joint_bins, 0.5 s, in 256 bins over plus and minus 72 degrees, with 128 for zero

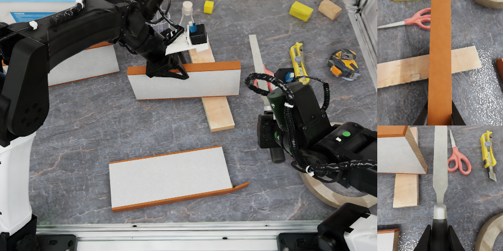R joints 34 54 29 -24 20 23, 250 -199 109, 69 7 -72, 8 -100 -2, 20. L joints -28 122 99 -45 34 54, 383 -12 109, 0 -63 -78, -100 1 -1, 22. Camera -119 -8 727, 50 -2 -87, -1 -100 2

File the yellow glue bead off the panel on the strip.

182 123 121 93 153 195 0 128 128 128 128 128 128 0
